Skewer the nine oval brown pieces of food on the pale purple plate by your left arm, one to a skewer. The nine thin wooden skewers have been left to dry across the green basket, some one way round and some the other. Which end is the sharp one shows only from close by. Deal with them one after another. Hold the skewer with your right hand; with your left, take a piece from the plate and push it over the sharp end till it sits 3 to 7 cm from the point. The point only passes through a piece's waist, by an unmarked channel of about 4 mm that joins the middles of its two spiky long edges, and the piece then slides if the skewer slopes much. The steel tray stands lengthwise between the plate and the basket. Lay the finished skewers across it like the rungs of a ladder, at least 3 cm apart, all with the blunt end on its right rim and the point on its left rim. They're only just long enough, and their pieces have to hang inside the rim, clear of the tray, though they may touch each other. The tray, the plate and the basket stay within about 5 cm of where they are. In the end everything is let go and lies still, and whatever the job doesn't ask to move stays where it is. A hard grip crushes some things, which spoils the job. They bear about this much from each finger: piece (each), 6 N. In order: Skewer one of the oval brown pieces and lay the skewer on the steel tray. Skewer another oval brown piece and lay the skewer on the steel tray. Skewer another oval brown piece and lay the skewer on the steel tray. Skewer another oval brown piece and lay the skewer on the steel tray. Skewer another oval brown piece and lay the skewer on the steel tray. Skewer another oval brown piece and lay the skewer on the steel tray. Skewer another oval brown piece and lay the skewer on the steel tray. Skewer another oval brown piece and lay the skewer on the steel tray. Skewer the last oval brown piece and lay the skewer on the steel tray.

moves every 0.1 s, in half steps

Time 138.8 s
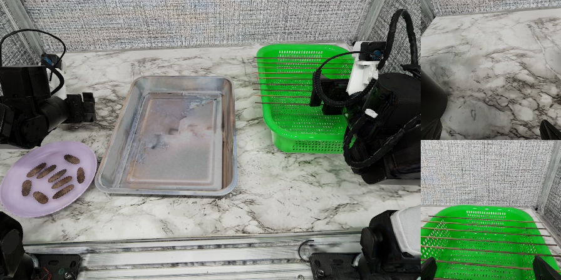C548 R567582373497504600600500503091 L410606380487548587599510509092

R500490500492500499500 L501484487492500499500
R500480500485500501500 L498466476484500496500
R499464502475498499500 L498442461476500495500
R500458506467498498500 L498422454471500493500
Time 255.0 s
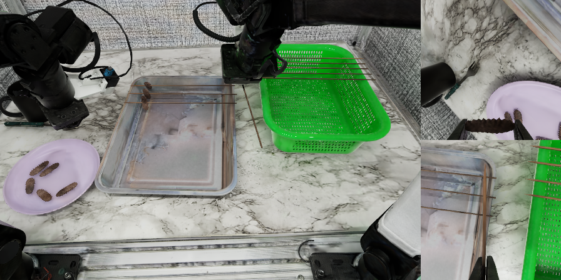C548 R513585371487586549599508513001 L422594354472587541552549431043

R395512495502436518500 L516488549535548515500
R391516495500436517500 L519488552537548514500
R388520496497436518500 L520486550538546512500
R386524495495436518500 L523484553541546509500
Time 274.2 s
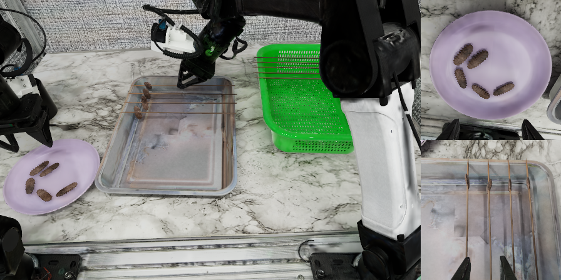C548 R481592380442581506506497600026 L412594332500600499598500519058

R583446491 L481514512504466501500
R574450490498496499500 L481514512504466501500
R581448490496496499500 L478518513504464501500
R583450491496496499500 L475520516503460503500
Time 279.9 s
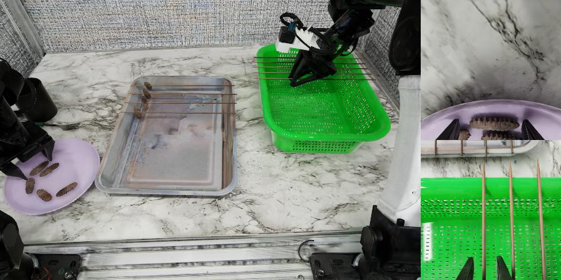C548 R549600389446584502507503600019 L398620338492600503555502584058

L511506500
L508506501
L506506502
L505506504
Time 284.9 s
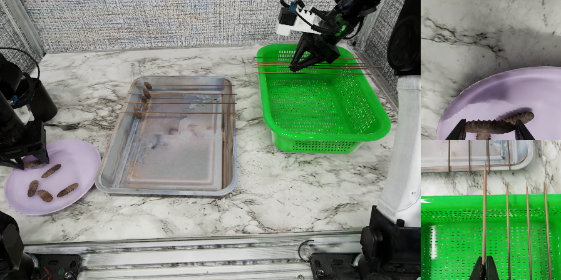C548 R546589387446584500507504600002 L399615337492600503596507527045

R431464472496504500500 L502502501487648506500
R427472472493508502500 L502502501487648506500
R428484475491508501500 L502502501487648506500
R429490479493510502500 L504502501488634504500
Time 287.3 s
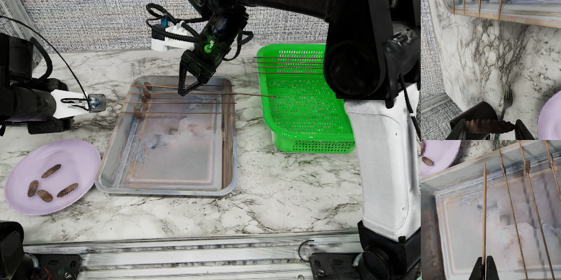C548 R480589365445582486523532592002 L418597363499569572505572431045

R422516498495510507500 L571460566561542487500
R440510505500508506500 L559462552549534489500
R448508506500508506500 L558460545547532490500
R454506508500508506500 L557458541545530489500
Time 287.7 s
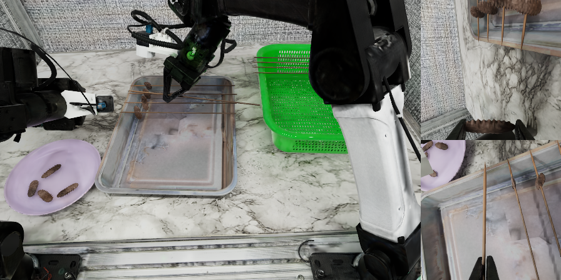C548 R473591362444581484526535590002 L424595370511555583499583445045

R454506508500506506500 L557466536543530488500
R463506507502504507500 L545472523531524490500
R467508507502504505500 L541466516529520492500
R473506509502504505500 L540464509524516492500
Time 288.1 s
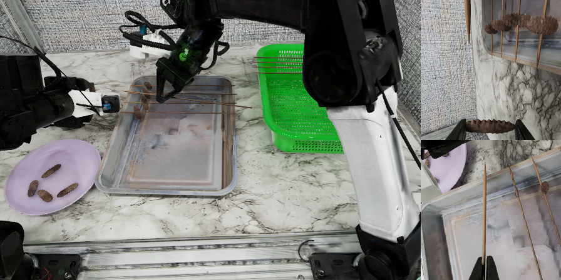C548 R470591362443581485527536589002 L428595373518547587497588453045

R472508506 L541474505520514493500
R472508506 L539486500515512495500
R470508506 L534490500513510494500
R471508508502500505500 L529492498513508494500
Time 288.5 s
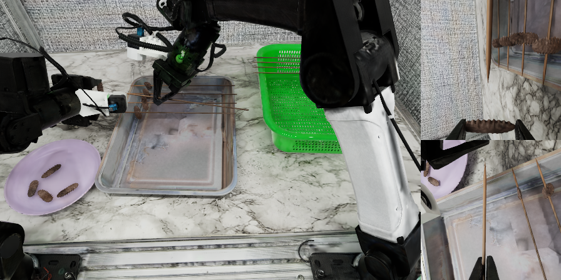C548 R468591361443581484528537589002 L434593374523542588495591458045

R475504510504500506500 L520490499511506493500
R479504511504502506500 L515490499511504493500
R481504510504500506500 L511490500508504495500
R481504510504500506500 L511490500508504495500
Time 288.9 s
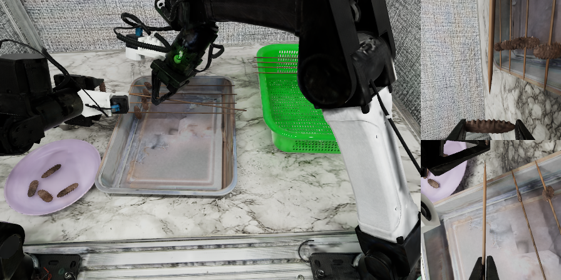C548 R467592362443581484528537588002 L435592374524540588495591460045

R482504508504500506500 L509494499507504494500
R485504507 L509494499507504494500
R488502504 L509494499507504494500
R493504502 L509492499504504495500
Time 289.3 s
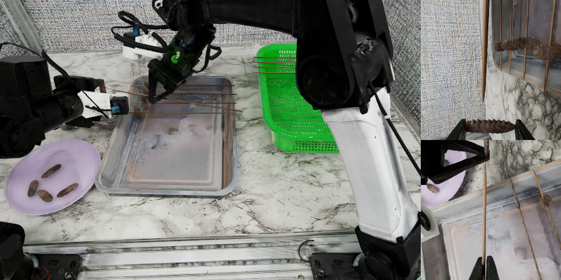C548 R465592363441580486528536589002 L435592374524539589496592461045

R498504499 L508492501504504495500
L506494500
R501502496 L504496500
R501502496
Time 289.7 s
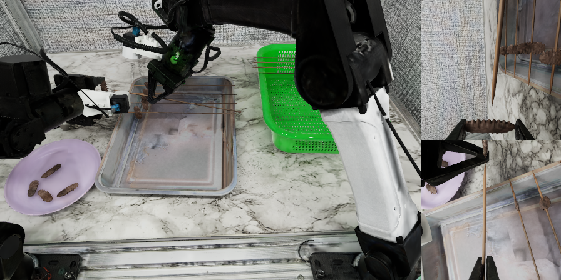C548 R465592363441579487528536589002 L436591374526536589497593463045

R501502496
R501502496 L498504499
R501502496
R501502496 L498504499
R501500496
L498504499
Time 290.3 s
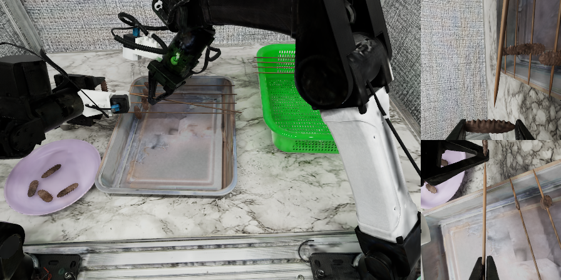C548 R465592363441579486528536589002 L436591374527536589497593463045

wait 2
L503502497
L508504497499498497500
L513504494498496495500
L515502495498494495500
L507500498500494496500
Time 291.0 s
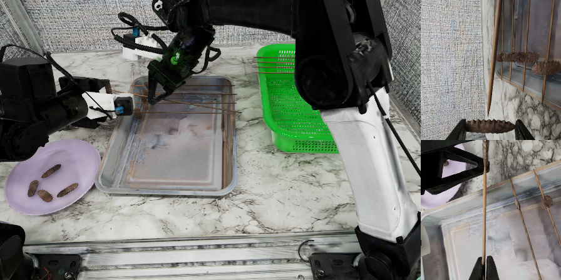C548 R465592363441579486527536589002 L439592373528537588498592462045

L497498501501494498500
L492498503501494498500
L492496503
L492496503
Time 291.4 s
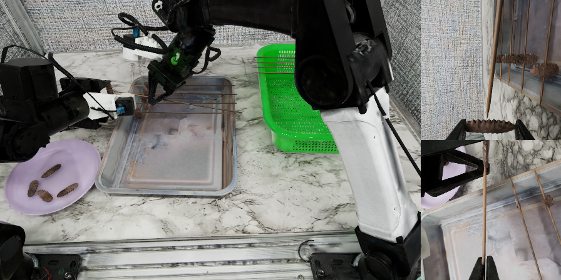C548 R465592363441579486528536589002 L439592372528538588500592461045

L494496504
L495496502
L497496503
L497496503
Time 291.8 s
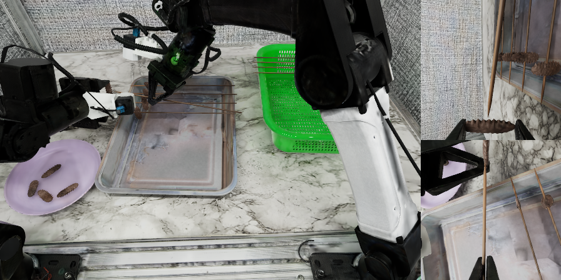C548 R465592363441579486528536589002 L439592373527537589500592461045

L499496502
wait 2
L505498498
L510498495
L512498496
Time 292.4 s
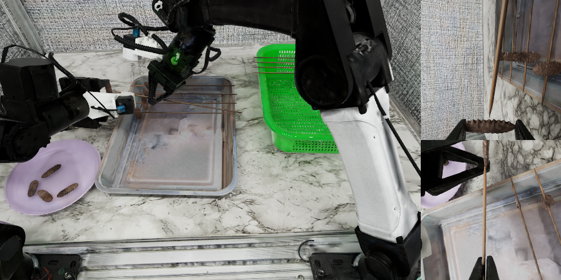C548 R465592363441579486528536589002 L439592373526537589500592462045

L515498495
L513498494
L513498494
L515496495
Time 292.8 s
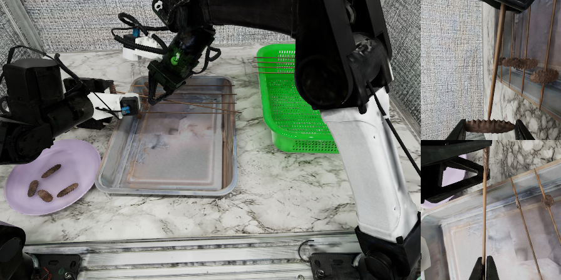C548 R465592363441579486528537589002 L441592372527537589500592462045

L515498495
L512496496
L511498498
L514498497
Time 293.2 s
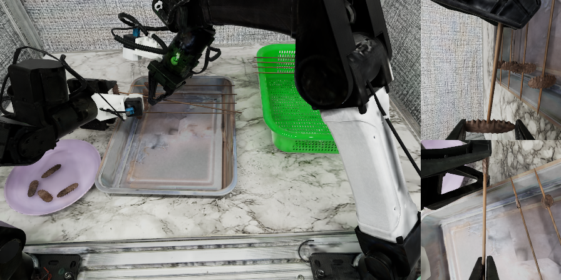C548 R465592363441579486528537589002 L443592371526537589500592462045

L513498499
L515498499
L517498500
L517498500
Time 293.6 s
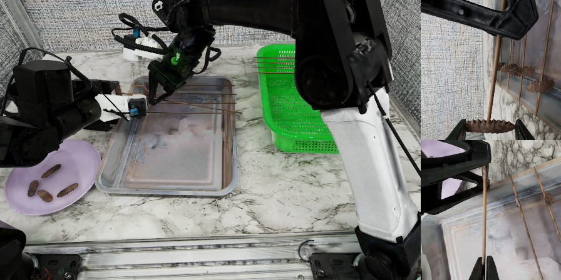C548 R465593362441580486528537589002 L445592371525537589500592462045

L522496500
R497496501 L523496500
R497498501 L523494500
R497496503 L526494499
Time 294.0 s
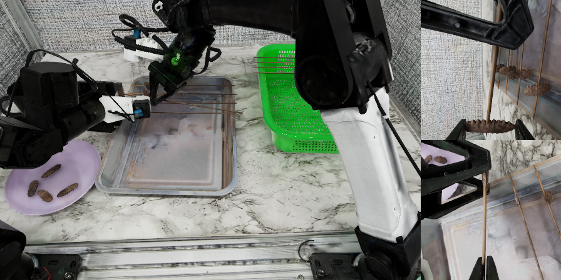C548 R465593362442580486529537588001 L446593370524537590500592462045

R495496502 L529492498
R495494502 L527492497
R495496502 L526492499
R497496503 L527492497
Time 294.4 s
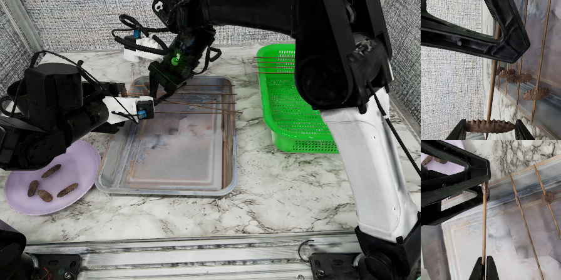C548 R465593362442580485529537588002 L448593370524537590500593462045

R497496503 L527492497
R497496503 L500500500500500500500
R497496503 L500500500
R497496501
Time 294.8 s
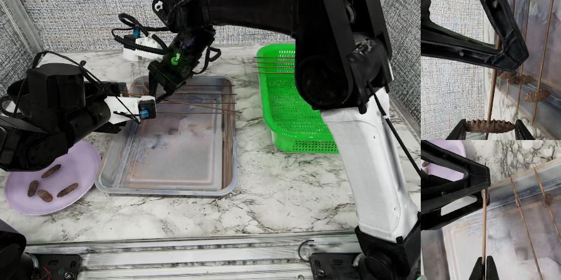C548 R465593363441580486528537589002 L449592370523536591501593463045

L503504497
L503504497
L503506497
L503506497
L510506495
L515506493
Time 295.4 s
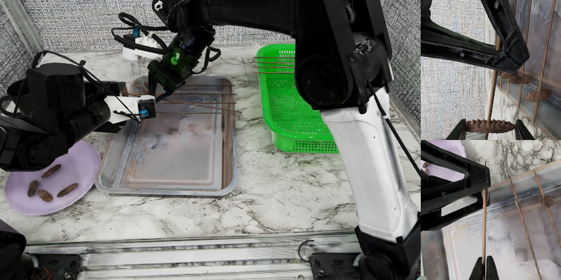C548 R465592363441579486528536589002 L449592370522535591501593464045

L513504494
L517504494
L522506493
L519506494
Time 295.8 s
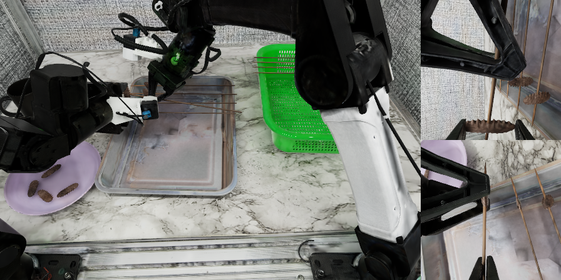C548 R465593362441579485528537589002 L450592369522535591501593464045

L521504495
L524502494
L524502494
R499498504 L519500496
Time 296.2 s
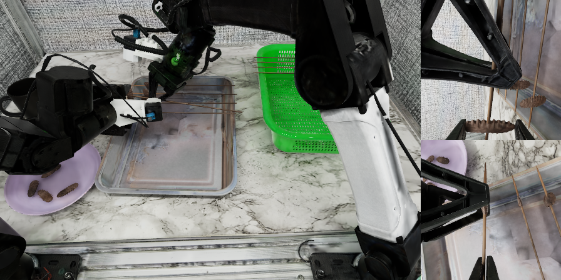C548 R465593362441580485528537589002 L452592368522535591501593464045

R499498504 L513500501
R498498506 L510500502
R499498504 L510500502
R499498504 L510500502
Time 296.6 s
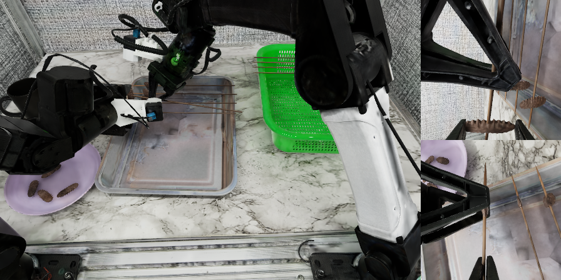C548 R465593362441580485528537589001 L452592368522535591501593464045

R499498504 L511500500
L509500499
L509500499
L504502500
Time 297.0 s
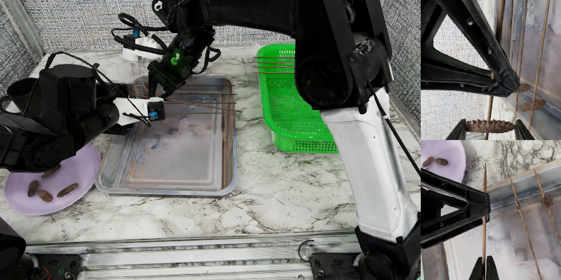C548 R465593363441580486528536589002 L453592368522536591500593463045

hold
hold
L501502498500502500523
L501502498500500500523
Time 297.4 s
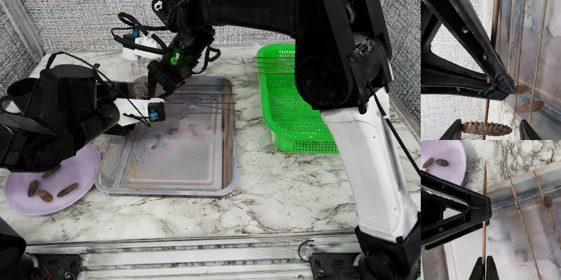C548 R464592363440579486527536589002 L454593368524537590500593462060

L498500499500498500514
R506502496 L493496502
R508502497 L492494503
R508502497 L492494503
R506502496 L484486481
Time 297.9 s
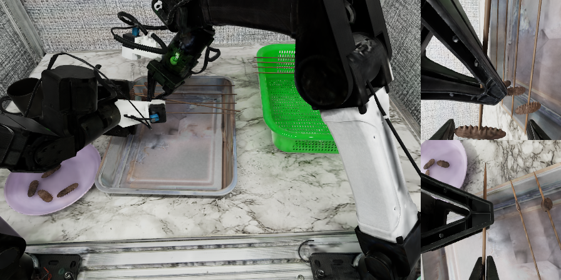C548 R464592363440579486527536589002 L454593368525538589500592461067

R505502498 L477480459500494500500
R504502500 L458480446486486503500
L441496446472478506500
L427518451459470512500
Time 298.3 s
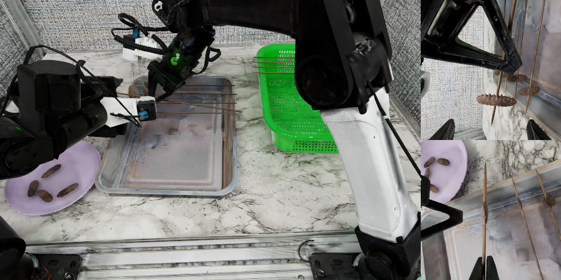C548 R465592362441579485527537589002 L450587361521540589503591459067

L423526456451468516500
R499502502505498498500 L420528452447468516500
R499506504510494497500 L416528451444466517500
R498510506517490496500 L413528448443468515500
